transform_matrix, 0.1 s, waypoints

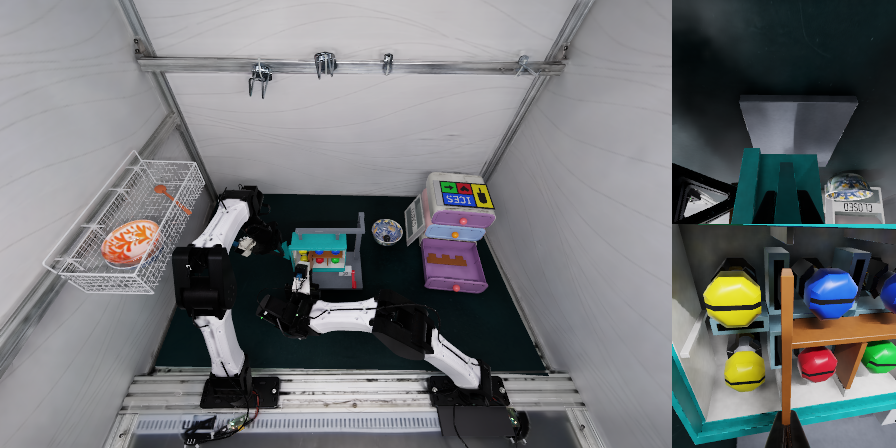R 306 133 117, 97 -19 -15, -19 -98 3, 3. L 365 228 145, -1 -42 -91, 100 0 -1, 10. Camera -125 64 865, 64 -2 -76, -1 -100 1
right matrix: 0.155 -0.188 0.970 0.306 -0.004 -0.982 -0.190 0.133 0.988 0.026 -0.153 0.117; gripper: 0.003
left matrix: -0.004 1.000 -0.010 0.365 0.906 0.000 -0.424 0.228 -0.424 -0.010 -0.906 0.145; gripper: 0.010

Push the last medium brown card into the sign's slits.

right matrix: 0.155 -0.185 0.970 0.305 -0.009 -0.982 -0.186 0.134 0.988 0.020 -0.154 0.118; gripper: 0.000
left matrix: -0.007 1.000 -0.010 0.364 0.906 0.002 -0.423 0.228 -0.423 -0.012 -0.906 0.145; gripper: 0.000
